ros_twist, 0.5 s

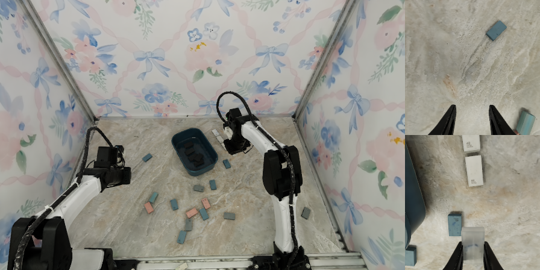R 456 -182 80, 16 3 -99, 34 -94 3, 23. L 332 293 102, 50 0 -87, -1 -100 -1, 37. Camera -113 -22 907, 63 -2 -78, -2 -100 0

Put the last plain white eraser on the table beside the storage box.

right_twist: {linear: {x: 0.038, y: -0.011, z: -0.072}, angular: {x: -0.01, y: 0.01, z: 0.09}}
right_gripper: {position: 0.012}
left_twist: {linear: {x: 0.000, y: 0.000, z: 0.000}, angular: {x: 0.00, y: 0.00, z: 0.00}}
left_gripper: {position: 0.037}
